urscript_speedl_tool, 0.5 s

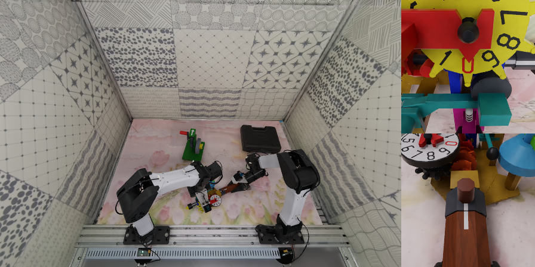R 182 865 332, -80 51 -32, -37 1 93, 32. L -4 820 301, -6 99 13, -92 -1 -40, 8. Camera 888, 1 77 64, 100 -2 0

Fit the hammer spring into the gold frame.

speedl(in_tool([0.004, 0.030, -0.013, -0.11, 0.02, -0.05]), a=5) # right
rq_move(255) # right
speedl(in_tool([0.029, 0.004, -0.005, -0.02, 0.07, 0.00]), a=5) # left
rq_move(255) # left
